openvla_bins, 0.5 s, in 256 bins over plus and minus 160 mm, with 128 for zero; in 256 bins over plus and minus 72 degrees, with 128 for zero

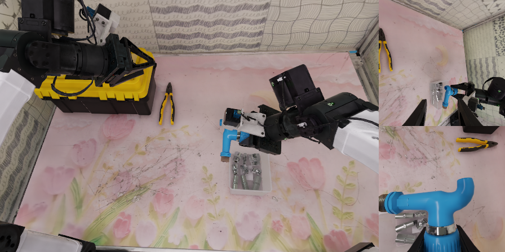R 139 26 605, -47 22 86, 16 -93 33, 36. L -99 -128 513, 72 -8 69, 66 -24 -71, 41. Camera 703, -7 -50 -86

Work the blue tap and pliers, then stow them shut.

145 141 132 117 141 126 71 128 128 128 127 128 128 110
